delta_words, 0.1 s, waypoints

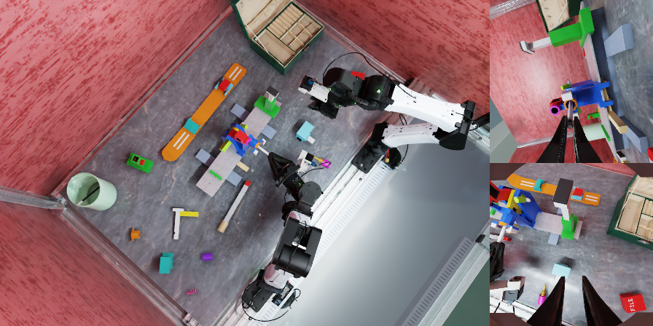R 217 1120 426, -52 83 19, 35 0 94, 22. L 92 1195 269, -60 5 80, -18 96 -20, 7. Camera 1323, 0 98 20, 100 0 0

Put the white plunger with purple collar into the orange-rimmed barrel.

R left 1 tipnear 1 open 1 L left 3 up 2 near 2 tipaway 1 ccw 2 tipright 2 close 7
